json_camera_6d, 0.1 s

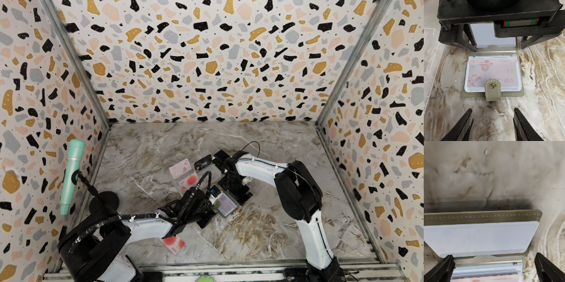R 96 233 953, 6 67 74, 66 54 -53, 90. L -4 263 873, 53 11 84, 65 58 -48, 44. Camera 893, 2 -65 -76
{"right": {"position": [0.096, 0.233, 0.953], "rotation": [0.752, -0.519, 0.406, 0.656, 0.536, -0.531], "gripper": 0.090}, "left": {"position": [-0.004, 0.263, 0.873], "rotation": [0.541, -0.806, -0.239, 0.653, 0.582, -0.485], "gripper": 0.044}}

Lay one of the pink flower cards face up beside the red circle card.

{"right": {"position": [0.083, 0.220, 0.942], "rotation": [0.754, -0.494, 0.433, 0.657, 0.571, -0.492], "gripper": 0.092}, "left": {"position": [-0.002, 0.260, 0.873], "rotation": [0.534, -0.810, -0.242, 0.659, 0.578, -0.481], "gripper": 0.045}}
